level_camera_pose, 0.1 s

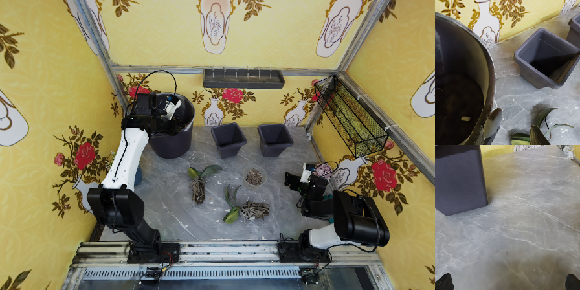R 416 792 476, 3 41 91, 98 15 -10, 93. L -155 535 570, 46 61 65, 84 -5 -54, 39. Camera 857, 1 76 65, 100 -2 0
R604698369503541591598515490093 L461634392546561565584495446039

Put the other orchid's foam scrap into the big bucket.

L465632388538559571589497454040
